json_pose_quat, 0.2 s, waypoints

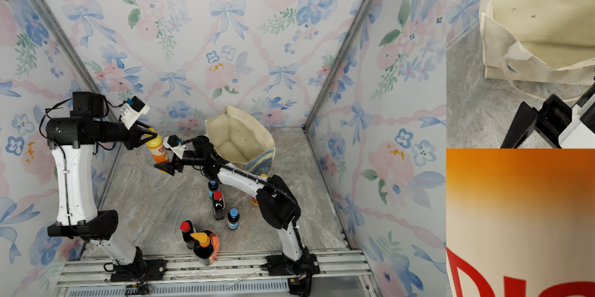R 348 198 306, 13 99 -3, 99 -13 1, 85. L 355 201 433, 48 -65 -59, -79 -61 2, 31. Camera -90 -32 918, 61 -1 -80, -3 -100 -1
{"right": {"position": [0.348, 0.198, 0.306], "rotation": [0.458, -0.537, -0.474, -0.527], "gripper": 0.085}, "left": {"position": [0.355, 0.201, 0.433], "rotation": [0.207, 0.801, -0.391, 0.404], "gripper": 0.031}}

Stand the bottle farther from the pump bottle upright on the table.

{"right": {"position": [0.353, 0.205, 0.299], "rotation": [0.453, -0.552, -0.468, -0.520]}, "left": {"gripper": 0.000}}
